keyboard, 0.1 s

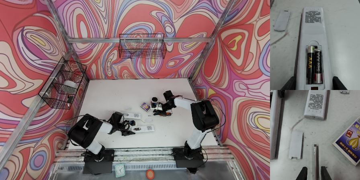R 157 833 439, -67 74 -4, -5 1 100, 18. L -19 875 314, 81 59 4, 7 -2 -100, 50. Camera 891, -1 77 64, 100 1 0

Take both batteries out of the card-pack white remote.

R> a13 r1 s8 j1 L> x41
